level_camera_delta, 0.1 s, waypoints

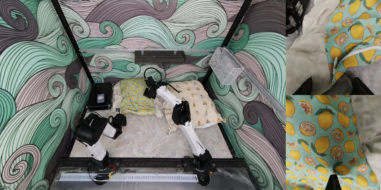R 34 782 667, -25 89 39, 90 36 -24, 0. L -194 852 495, -9 56 82, 100 2 9, 63. Camera 866, -1 75 66, 100 1 0

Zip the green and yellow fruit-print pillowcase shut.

R501501500501501500500 L508492519506504498501
